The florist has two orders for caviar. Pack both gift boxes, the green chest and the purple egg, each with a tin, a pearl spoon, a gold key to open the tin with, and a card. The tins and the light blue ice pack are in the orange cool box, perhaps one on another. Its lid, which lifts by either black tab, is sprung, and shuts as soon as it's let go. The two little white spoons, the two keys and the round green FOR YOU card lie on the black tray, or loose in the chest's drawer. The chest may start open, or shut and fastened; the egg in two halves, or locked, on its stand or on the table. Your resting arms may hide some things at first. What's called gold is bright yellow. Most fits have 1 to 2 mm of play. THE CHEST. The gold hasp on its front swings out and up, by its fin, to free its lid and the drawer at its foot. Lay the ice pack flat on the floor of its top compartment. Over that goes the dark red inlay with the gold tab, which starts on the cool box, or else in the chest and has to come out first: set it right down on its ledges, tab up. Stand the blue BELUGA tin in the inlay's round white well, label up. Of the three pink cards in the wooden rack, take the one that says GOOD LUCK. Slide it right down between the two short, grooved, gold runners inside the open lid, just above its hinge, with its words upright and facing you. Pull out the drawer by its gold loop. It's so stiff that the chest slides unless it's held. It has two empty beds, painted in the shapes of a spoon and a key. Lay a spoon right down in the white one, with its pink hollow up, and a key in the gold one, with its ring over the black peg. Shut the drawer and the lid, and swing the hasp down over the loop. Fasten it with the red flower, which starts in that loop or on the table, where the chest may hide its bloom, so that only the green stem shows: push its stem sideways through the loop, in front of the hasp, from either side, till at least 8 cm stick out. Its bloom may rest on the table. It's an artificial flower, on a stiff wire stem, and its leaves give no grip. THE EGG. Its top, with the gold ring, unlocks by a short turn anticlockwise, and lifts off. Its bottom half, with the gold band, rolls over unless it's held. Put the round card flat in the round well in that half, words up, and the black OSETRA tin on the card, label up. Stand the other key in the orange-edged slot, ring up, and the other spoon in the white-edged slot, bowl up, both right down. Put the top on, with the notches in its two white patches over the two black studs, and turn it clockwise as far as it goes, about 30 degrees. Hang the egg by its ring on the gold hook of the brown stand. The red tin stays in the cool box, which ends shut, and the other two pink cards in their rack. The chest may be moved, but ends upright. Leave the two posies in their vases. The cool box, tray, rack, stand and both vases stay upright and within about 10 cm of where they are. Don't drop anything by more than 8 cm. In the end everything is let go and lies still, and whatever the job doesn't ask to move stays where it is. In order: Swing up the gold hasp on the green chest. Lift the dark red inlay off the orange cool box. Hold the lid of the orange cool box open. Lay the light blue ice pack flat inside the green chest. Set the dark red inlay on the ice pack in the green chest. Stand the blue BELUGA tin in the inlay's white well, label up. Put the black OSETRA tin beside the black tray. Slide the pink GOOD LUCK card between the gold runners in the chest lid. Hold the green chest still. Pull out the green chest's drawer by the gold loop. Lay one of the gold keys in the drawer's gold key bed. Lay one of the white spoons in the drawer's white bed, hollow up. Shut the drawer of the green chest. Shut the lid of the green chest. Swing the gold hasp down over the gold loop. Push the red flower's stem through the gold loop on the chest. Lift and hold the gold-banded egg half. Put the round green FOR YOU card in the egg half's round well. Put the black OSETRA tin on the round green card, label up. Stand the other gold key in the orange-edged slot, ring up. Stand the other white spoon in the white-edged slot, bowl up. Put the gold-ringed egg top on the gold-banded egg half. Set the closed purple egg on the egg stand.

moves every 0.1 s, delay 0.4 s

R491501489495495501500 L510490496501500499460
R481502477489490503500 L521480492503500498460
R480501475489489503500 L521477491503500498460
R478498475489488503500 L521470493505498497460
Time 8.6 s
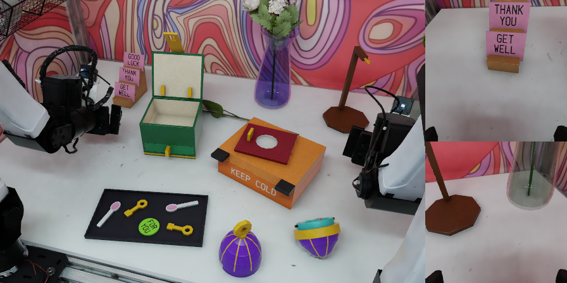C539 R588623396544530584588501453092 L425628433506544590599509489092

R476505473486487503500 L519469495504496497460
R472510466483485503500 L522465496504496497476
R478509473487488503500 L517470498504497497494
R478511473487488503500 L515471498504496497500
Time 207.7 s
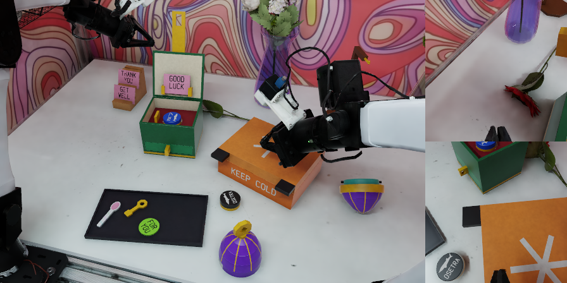C539 R520613384443561555569499572000 L460597459577557528532503405000

L501506498500509492500
L502503499500507492500
L502500499500506492500
L503499500500505492500
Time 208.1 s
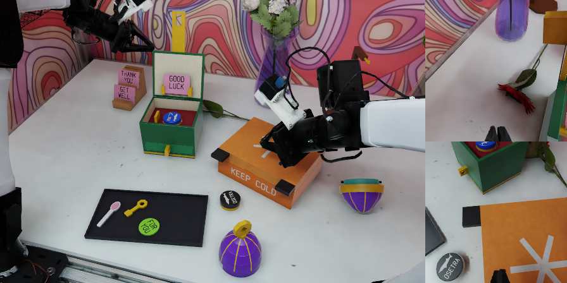C539 R520613384443561555569499572000 L460599457579556523526502404000

L502499500500505493500
L502499501500504493500
L502500501500504494500
L503499499500503495500
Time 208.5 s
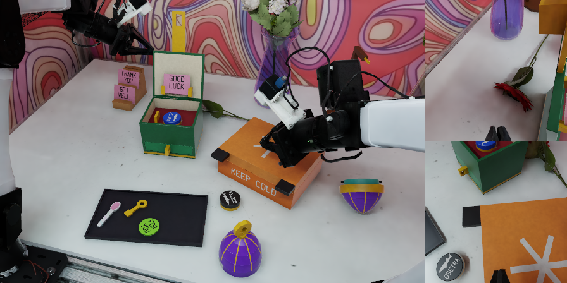C539 R520613384443561555569499572000 L460600457581555520523502403000

L503497499501502496500
L502496499501501497500
L501497500
hold
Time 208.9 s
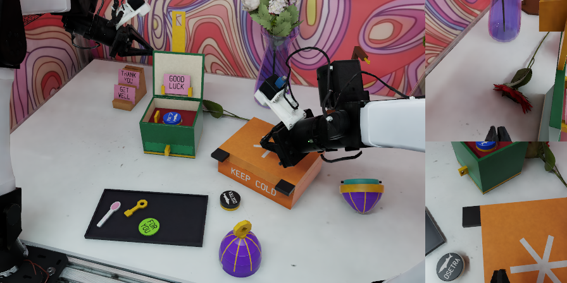C539 R520613384443561555569499572000 L460601457583552518521500402000

hold
hold
hold
hold
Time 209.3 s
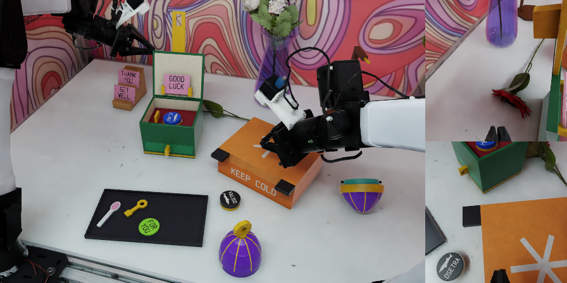C539 R520613384443561555569500572000 L461600457585550518520501402000

hold
hold
hold
hold
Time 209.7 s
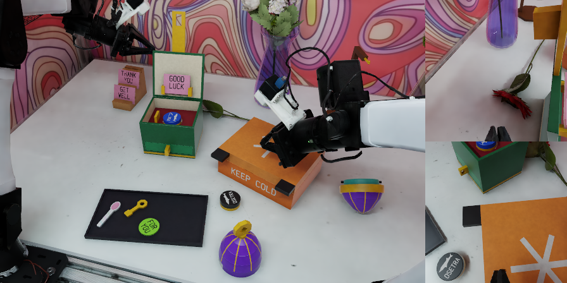C539 R520613384443561555569500572000 L461600457585550518520501402000

hold
L513505501
L527511502500499501500
L532513503
L527502489501499503500
L515493477501498505500
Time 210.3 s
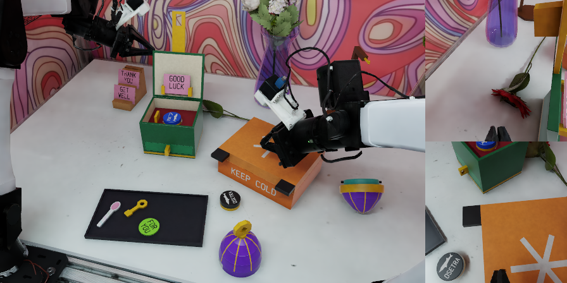C539 R520613384443561555569500572000 L460601457585550518521500402000

L504489478501498505500
L502476474503498505500
L502476469502498506500
L503484469500498506500
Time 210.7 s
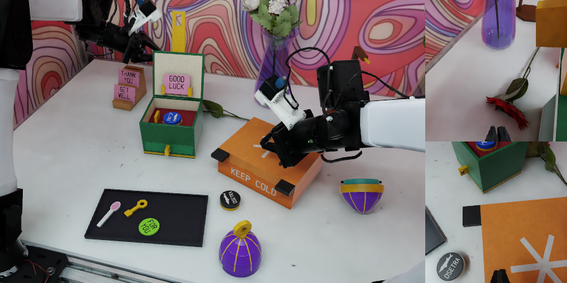C539 R520613384443561555569500572000 L468606453584552516521496402000

L505489464500499507500
L505494460500498508500
L504498466499499507500
L505502465500499507500
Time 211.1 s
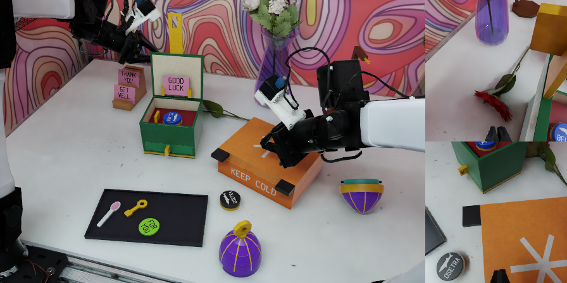C539 R520613384443561555569500572000 L466599446581555520524499403000

L503507465500499507500
L501511470499498506500
L503513472500498506500
L503516474502497507500
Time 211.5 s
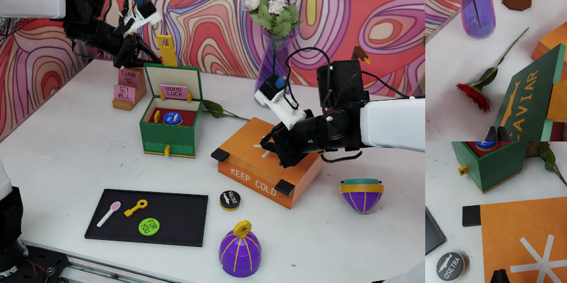C539 R520613384443561555569499572000 L467598435577560521525501403000

L502515479502498506500
L503518481502498506500
L503521486503497507500
L503518489503497506500
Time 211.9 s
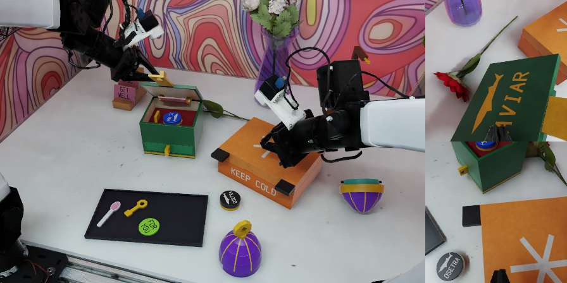C539 R520613384443561555569499572000 L466604423573565519527498404000

L504515493503498505500
L504510500504498504500
L503513499503498504500
L504515496502499505500
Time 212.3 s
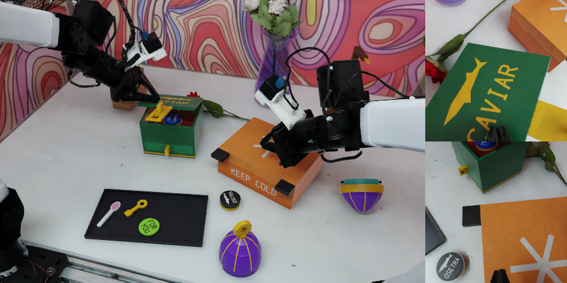C539 R520613384443561555569499572000 L466613415569571517528497404000

L504494492502499504500
L505470490503499503500
L507466477503499501500
L509468469504499500500
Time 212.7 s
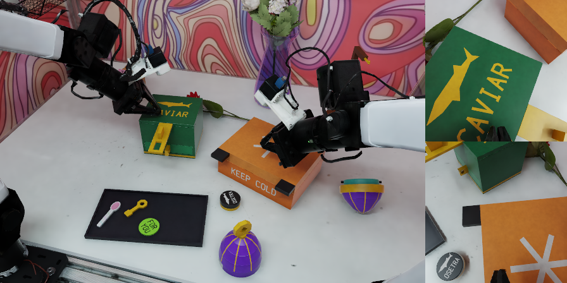C539 R520613384443561555569499572000 L467618413566573518529497404000

L508481472503499501500
L502504475
L498519480499498503500
L497527482500498502500
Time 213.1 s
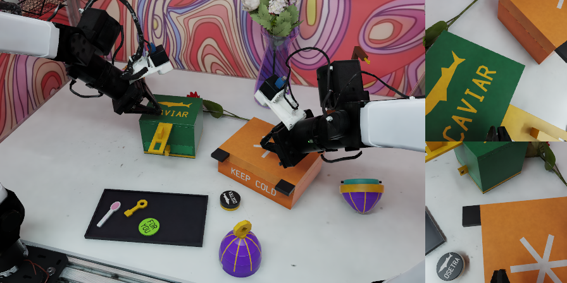C539 R520613384443561555569499572000 L469609407566572520529501404000

L500523485
L503519494505499499500
L504520500506500499500
L505522507506500499500
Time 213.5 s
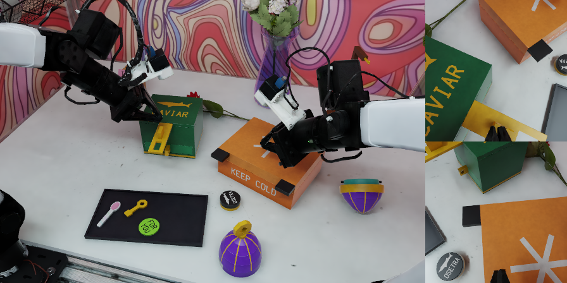C539 R520613384443561555569499572000 L468614398565574518529497404000

L505522511505500499500
L505517513505500500500
L506513515505500500500
L506509515505501499500
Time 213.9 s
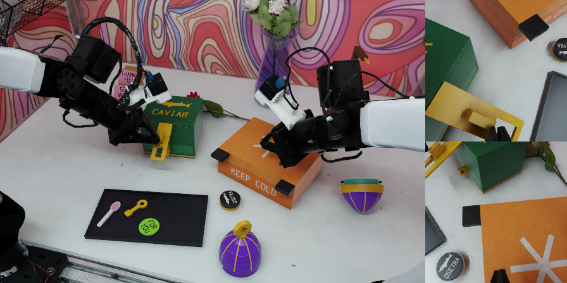C539 R520613384443561555569500572000 L467622394565574518529498404000

L506509516505501499500
L505508515505501499500
L504505513505501499500
L504503513505501499500
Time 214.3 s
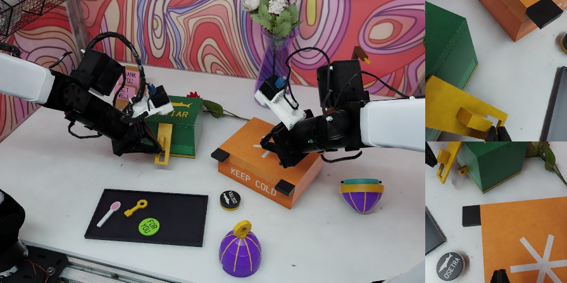C539 R520613384443561555569500572000 L468629395564574518530497404000

L503503513504501500500
L503503514504501500500
L503502514503501500500
L504499512504501499500
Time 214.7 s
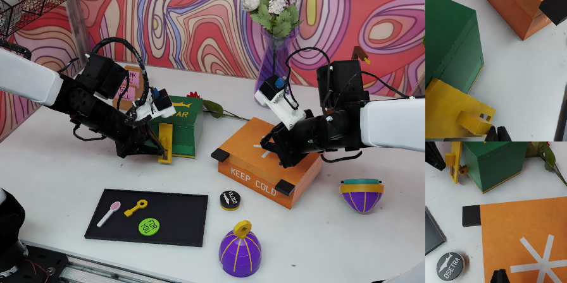C539 R520613384443561555569500572000 L469631398564574519530498405000

L505496511504501499500
L506493511505501499500
L506493511505501499500
L506493511505501499500
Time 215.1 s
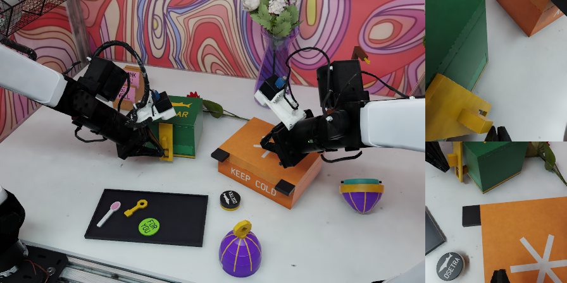C539 R520613384443561555569500572000 L468634399563575518531497405000

L506493511505501499500
L505493510505501499500
L504494508504501499500
L502497504
hold
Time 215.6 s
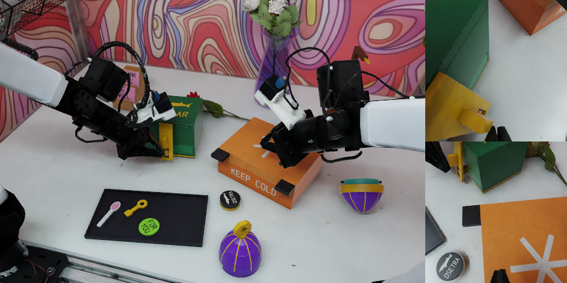C539 R520613384443561555569500572000 L469633400564575519530498405000

hold
hold
hold
L499502502
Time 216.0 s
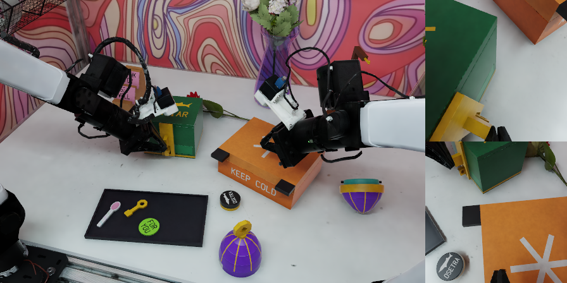C539 R520613384443561555569500572000 L470632402565573520529501404000

L499503503
L498491495500501502516
L497478487500502503516
L499460493505506508512
L502447503510510511500
L509450513512513515500
L509464511510514518500
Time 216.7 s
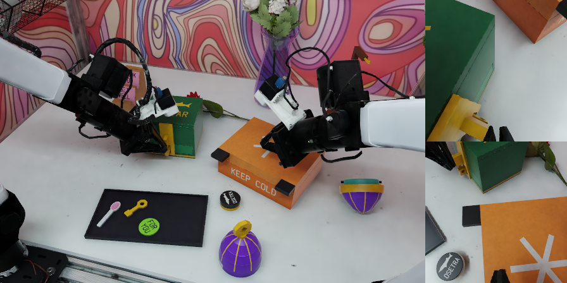C539 R520613384443561555569500572000 L469632401564575518528500404015

L513490509506513521500
L515509510504512522500
L512517507503509519500
L514515510505509518500
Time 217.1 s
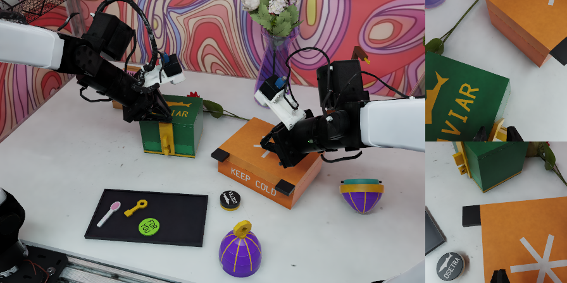C539 R520613384443561555569500572000 L476609409562573527518520404015

L518510514506509516500
L520508516507509514500
L521510517507509515500
L521512516507509516500
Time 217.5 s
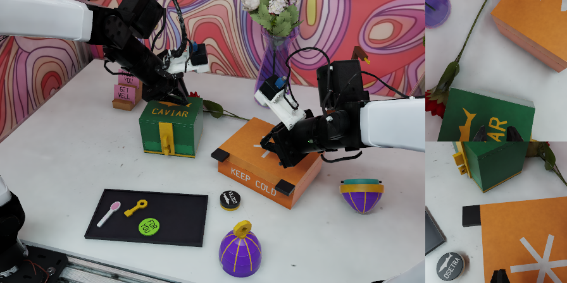C539 R520613384443561555569500572000 L484609417552581527502531405015

L521511516506508515500
L521513516506508515500
L520516516505508515500
L516517512504507513500
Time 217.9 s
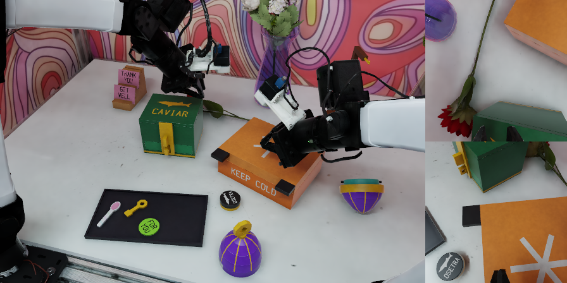C539 R520613384443561555569500572000 L494609424547583532491540409015

L515524511502507513500
L514530510500506512500
L510526507499504510500
L506533504497503509500
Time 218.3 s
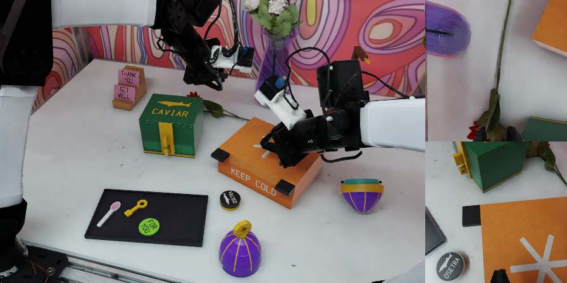C539 R520613384443561555569500572000 L505610434541583537478548415015

L503534502495502507500
L505533504495501505500
L502527500495500505500
L501524498495500504500
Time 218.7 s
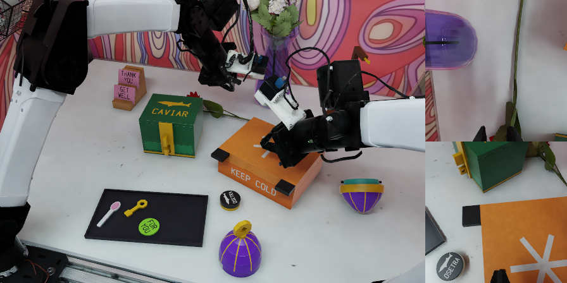C539 R520613384443561555569500572000 L509616439538585537472549417015

L501520498495500503500
L501520498495500503500
L501522496495500503500
L500522494494500504500
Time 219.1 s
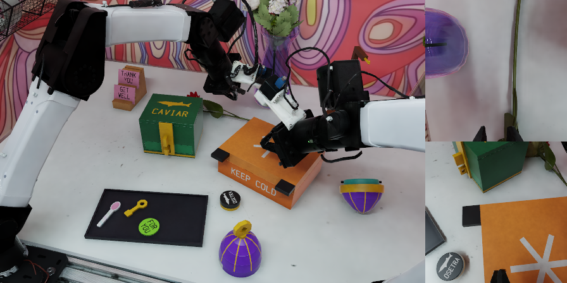C539 R520613384443561555569500572000 L512623441536586536471547417015

L500520495495500503500
L500518496495500503500
L499519494495500503500
L500518494495501503500
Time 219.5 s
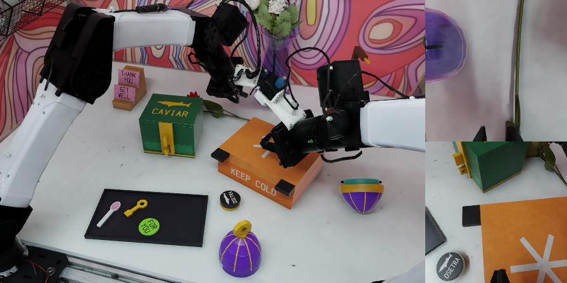C539 R520613384443561555569500572000 L513626443536587535470546416015

L498515493495501503500
L498512493495501502500
L497511492495500502500
L497510492495500502500
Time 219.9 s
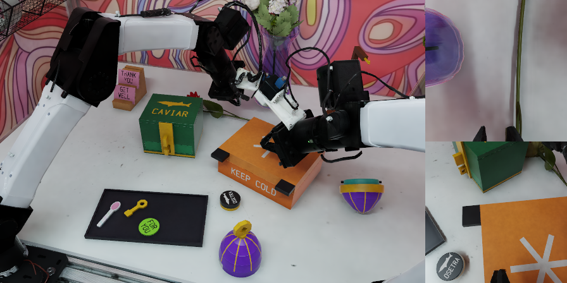C539 R520613384443561555569500572000 L514629444535587535470546416015

L497510492495500502500
L497510492495500502500
L498509493496500502500
L498505495497500501500
L500502497
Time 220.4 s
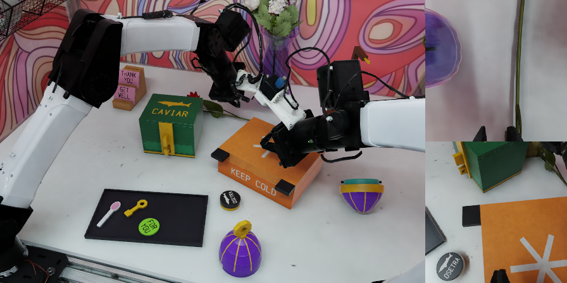C539 R520613384443561555569500572000 L514630443535588533469544416015

L500499499
hold
hold
hold
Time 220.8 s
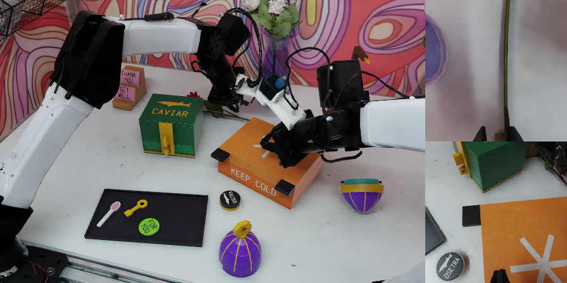C539 R520613384443561555569500572000 L513633442534589530468541415015

L501508502
L501515503
L501518503
L500522503
L499523502
L499520502
L500518502
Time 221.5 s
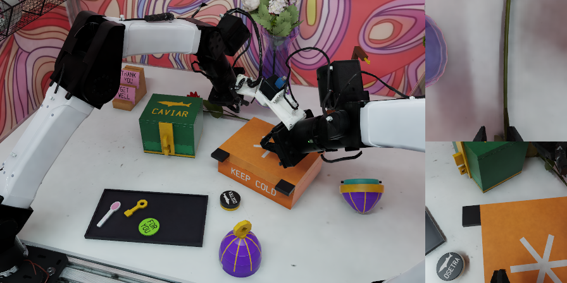C539 R520613384443561555569500572000 L514633442534589531469542415015

L500516503
L500513502
L501514501
L502514501
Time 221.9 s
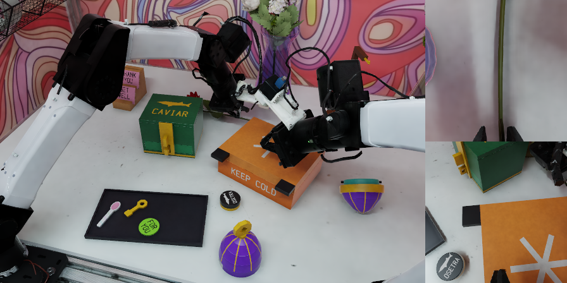C539 R520613384443561555569500572000 L514638443534589531469541414015

L503514500
L502512500
L501507501
L501504502
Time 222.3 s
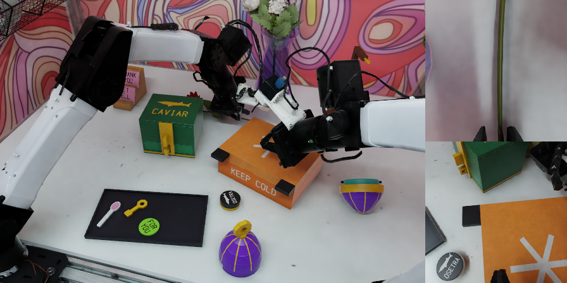C539 R520613384443561555569500572000 L514641443534589530469541414015

L501504502
L500504501
L500504501
L500504501
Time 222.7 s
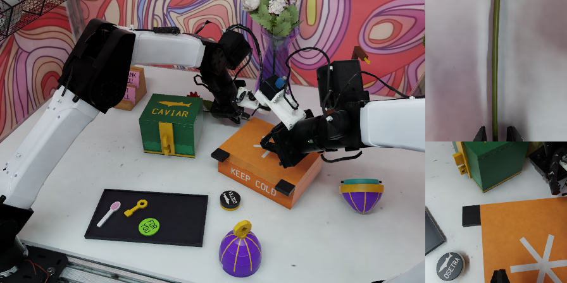C539 R520613384443561555569500572000 L515642443534589530469541414015

L499505500
L498505499
L498505499
L498503499
L499502499
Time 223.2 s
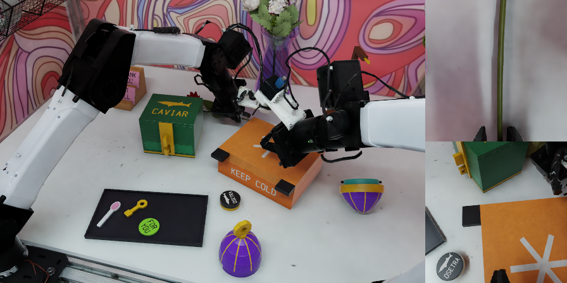C539 R520613384443561555569500572000 L515642444535589531469542414015

L499502499
L498502499
L498502499
L498502499
